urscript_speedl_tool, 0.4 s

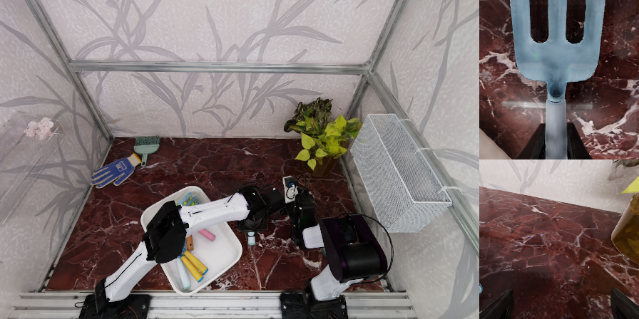R 185 802 513, -16 36 92, 97 -11 21, 94. L 52 842 388, 1 98 20, 100 -1 1, 21. Camera 884, 1 77 64, 100 -1 0

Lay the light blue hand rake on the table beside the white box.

speedl(in_tool([0.000, 0.000, 0.000, 0.00, 0.00, 0.00]), a=5) # right
rq_move(0) # right
speedl(in_tool([-0.002, 0.000, 0.003, 0.01, 0.00, 0.01]), a=5) # left
rq_move(255) # left
